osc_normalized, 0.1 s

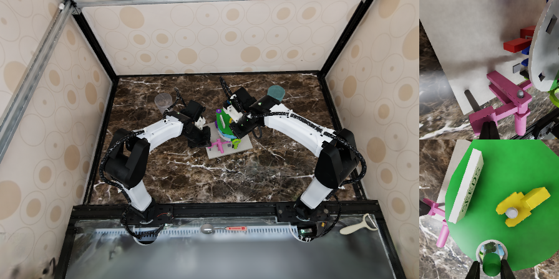R 298 -62 151, 25 19 -95, 59 -80 0, 22. L 277 55 79, 2 -50 -86, 4 -86 51, 0. Camera -150 43 923, 47 1 -88, -2 -100 -2

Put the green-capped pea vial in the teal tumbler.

[0.000, 0.000, 0.018, 0.012, -0.001, -0.011, 1.00, 0.000, 0.000, 0.000, 0.000, 0.000, 0.000, 1.00]
